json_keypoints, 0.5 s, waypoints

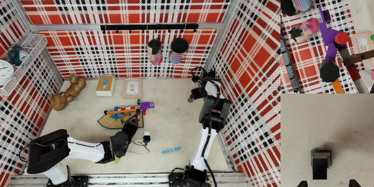R 509 -450 75, 39 8 -92, 26 -97 2, 44. L 269 -34 185, 94 -34 -10, 0 27 -96, 42. Camera -133 -64 879, 64 0 -77, -1 -100 -1
{"right": {"points": [462.8, -459.9, 185.2, 501.0, -419.0, 74.3, 517.5, -481.3, 75.8]}, "left": {"points": [157.0, 7.3, 196.5, 269.2, -25.0, 154.9, 269.2, -42.1, 214.9]}}

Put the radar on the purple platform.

{"right": {"points": [473.7, -448.2, 144.1, 508.8, -406.8, 32.5, 524.7, -468.5, 32.8]}, "left": {"points": [156.7, 7.3, 195.8, 269.1, -25.2, 154.7, 268.9, -41.9, 214.8]}}
